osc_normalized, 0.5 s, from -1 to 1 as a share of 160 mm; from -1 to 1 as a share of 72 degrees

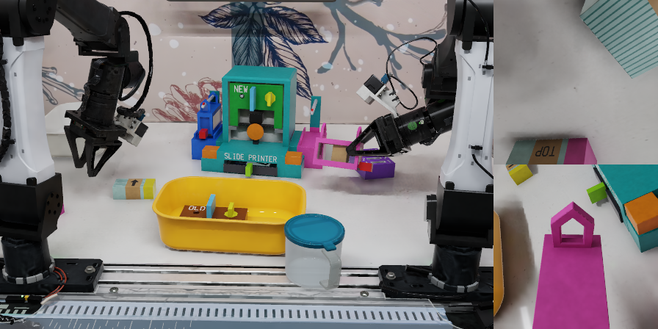R 291 -205 98, 18 87 -47, 85 -38 -37, 34. L 253 288 78, -9 27 -96, -64 -75 -15, 39. Camera -704 -27 467, 93 2 -37, 3 -100 0

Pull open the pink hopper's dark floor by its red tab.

[-0.049, 0.238, 0.131, 0.056, 0.473, -0.075, 0.52, 0.055, -0.773, 0.227, -0.074, -0.341, -0.296, 0.19]
